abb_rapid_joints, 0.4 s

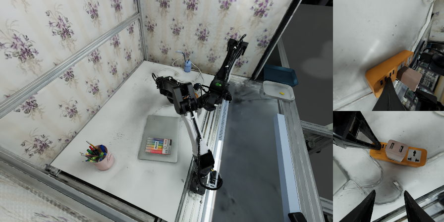R joints 78 92 52 -60 31 112, 122 -104 67, 50 -23 -84, -48 -87 -5, 59. L joints -48 143 118 -62 46 -4, 245 -131 41, -50 -51 -70, -47 -52 71, 0. Camera 82 574 770, 23 -59 -77, -93 -36 0
T_ROB_R: MoveAbsJ [78.2,92.4,52.0,-60.0,30.8,112.3], vmax, fine, tool0;
T_ROB_R: g_MoveTo 59.3;
T_ROB_L: MoveAbsJ [-47.7,143.5,117.6,-62.2,46.2,-4.3], vmax, fine, tool0;
T_ROB_L: g_MoveTo 0.0;

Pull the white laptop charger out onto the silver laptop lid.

T_ROB_R: MoveAbsJ [76.8,90.3,54.3,-63.5,27.0,112.2], vmax, fine, tool0;
T_ROB_R: g_MoveTo 59.6;
T_ROB_L: MoveAbsJ [-47.8,145.3,116.7,-62.6,41.5,-3.6], vmax, fine, tool0;
